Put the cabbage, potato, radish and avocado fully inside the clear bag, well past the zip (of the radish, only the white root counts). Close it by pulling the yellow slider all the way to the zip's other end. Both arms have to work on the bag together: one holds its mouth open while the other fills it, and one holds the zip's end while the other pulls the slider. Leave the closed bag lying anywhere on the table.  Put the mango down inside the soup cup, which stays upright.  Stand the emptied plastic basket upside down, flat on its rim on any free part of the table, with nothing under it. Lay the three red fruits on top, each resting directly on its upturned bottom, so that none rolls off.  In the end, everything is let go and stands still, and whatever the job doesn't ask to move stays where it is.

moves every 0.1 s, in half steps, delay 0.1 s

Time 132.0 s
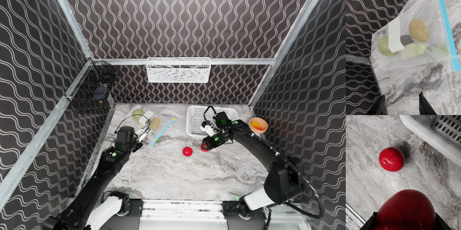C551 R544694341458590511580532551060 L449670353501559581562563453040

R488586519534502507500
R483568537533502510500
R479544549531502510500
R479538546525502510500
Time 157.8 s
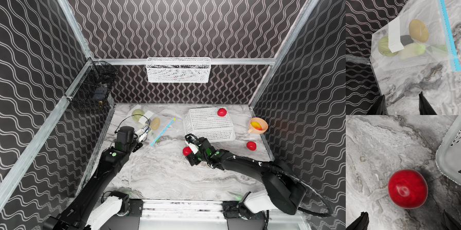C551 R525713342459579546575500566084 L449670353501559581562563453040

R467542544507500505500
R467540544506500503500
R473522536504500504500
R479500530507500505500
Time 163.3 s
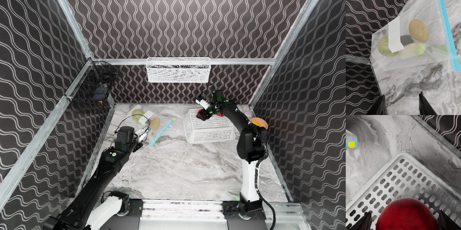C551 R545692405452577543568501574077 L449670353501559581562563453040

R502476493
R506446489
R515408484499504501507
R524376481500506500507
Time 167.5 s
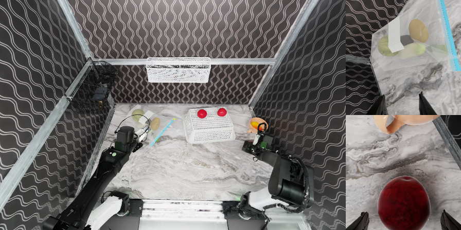C551 R624719355524579557592500461083 L449670353501559581562563453040

R513506529506500497500
R510490523507500496500
R506490519506500497500
R504496513503500500495
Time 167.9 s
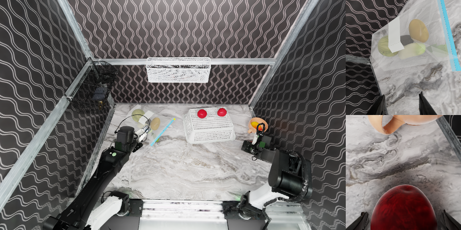C551 R625720358524577559592500461083 L449670353501559581562563453040

R504498510501500499495
R502500509500500500492
R501502504500500500492
R499502501499500501492
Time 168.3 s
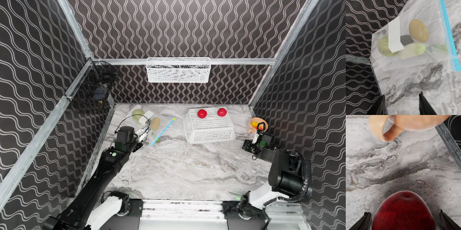C551 R626720359525577559592500461073 L449670353501559581562563453040

R499502499499500501492
R499502499499500501492
R497502497499500501492
R497504497499500501492
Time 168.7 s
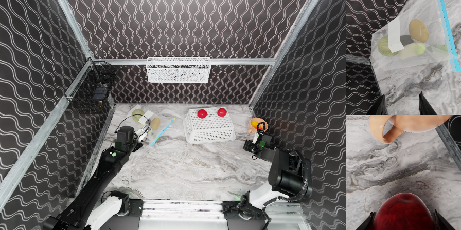C551 R626720359525576559592500461064 L449670353501559581562563453040

R497504497499500501492
R497504497499500501492
R497502497499500501492
R497502497499500501492
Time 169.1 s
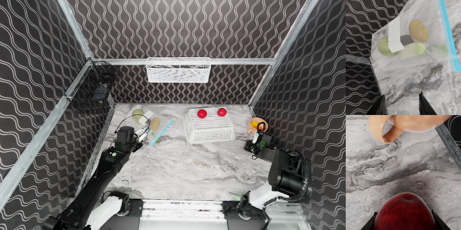C551 R626720359525576559592500461057 L449670353501559581562563453040

R497502497499500501495
R497502497499500501506
R499502496
R499502496
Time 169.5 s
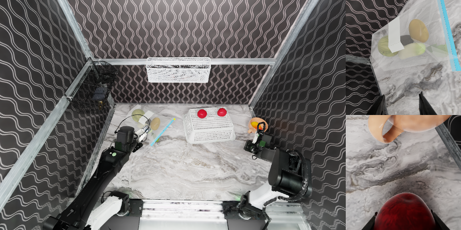C551 R626720359525577559592501461056 L449670353501559581562563453040

R499502499
hold
R499472496
R497440494
R486400496501498499500
R476368503503496497500
R441374524501492499500
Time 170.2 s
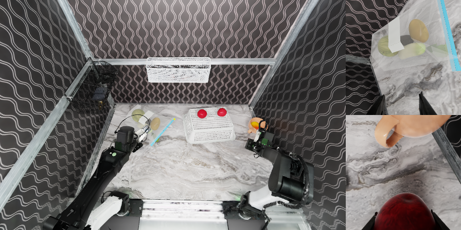C551 R625708359525576560592501461056 L449670353501559581562563453040

R402400541496486501500
R371436552491484502500
R370454553489486502500
R375460559490488501500
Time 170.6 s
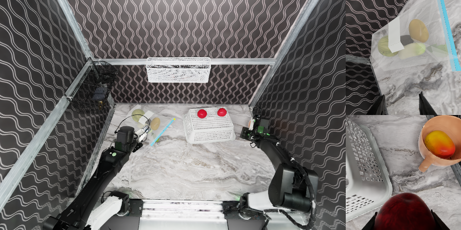C551 R606692370517576563596501473056 L449670353501559581562563453040

R379460564492488500500
R381456565496488498500
R379452566499488499500
R381452568500486497500
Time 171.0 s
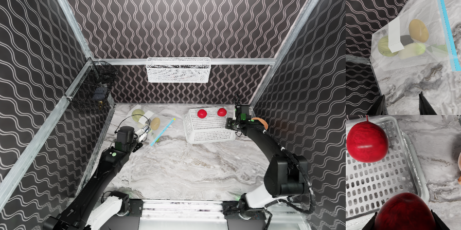C551 R587685381510577563598502482056 L449670353501559581562563453040

R381454568499484496500
R410496552499488496500
R439538534499492496500
R477568510
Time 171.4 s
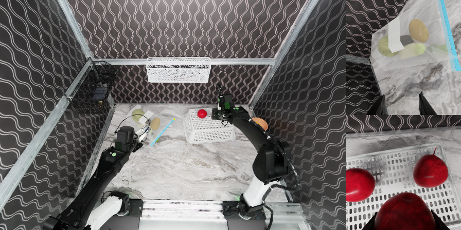C551 R567679392503576564600502493056 L449670353501559581562563453040

R494568508
R498554510
R496538514509502498500
R494518517510502499500
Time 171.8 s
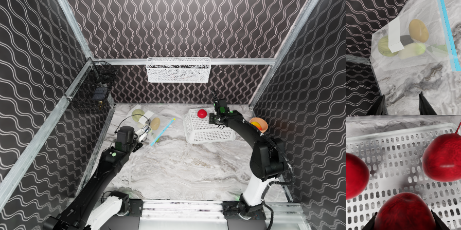C551 R566691391504580560600500493056 L449670353501559581562563453040

R495508515510502499500
R494502514508502500500
R495504510507500499500
R495504507506500497520
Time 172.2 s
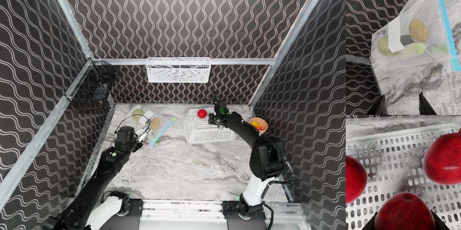C551 R566691392504578562600500493056 L449670353501559581562563453040

R495506507506500497520
R497504506504500499513
R497502506
hold
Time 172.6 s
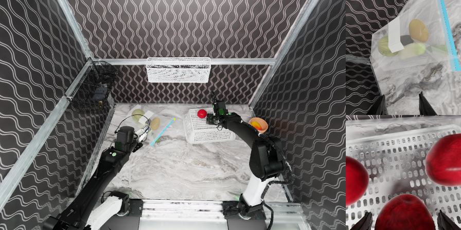C551 R566692392505577563600500493075 L449670353501559581562563453040

hold
R499474493
R498446486
R498406477
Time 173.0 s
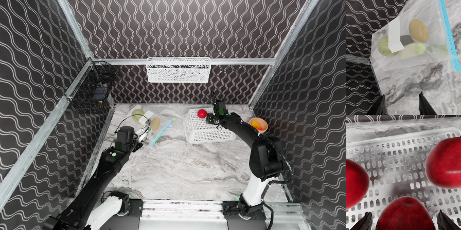C551 R565691393505577564600500493075 L449670353501559581562563453040

R498366474
R495380420516496499500
R492410364527492500500
R492450342527488500500
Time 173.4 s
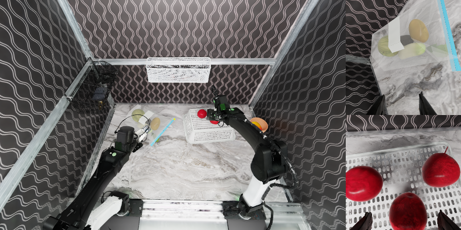C551 R564679388504575566600499494075 L449670353501559581562563453040

R489456378533488500500
R494456452530494503500
R498466489520498501500
R502472509513500502500
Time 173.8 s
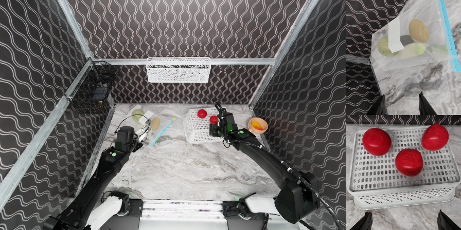C551 R562676367500567574600499500075 L449670353501559581562563453040

R502476509508500500500
R501480504506500500500
R503482503
R503484503
